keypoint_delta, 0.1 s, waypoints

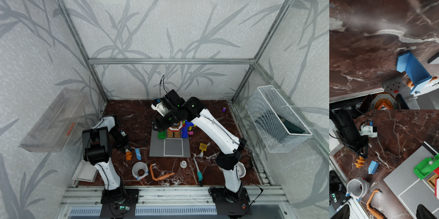R -25 588 388, -54 82 18, 64 27 72, 78. L -235 829 349, 40 84 -37, 90 -27 35, 26. Camera 894, 0 77 64, 100 0 0

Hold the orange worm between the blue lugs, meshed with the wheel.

R496502501495496500500498507 L515445491491509525539498543
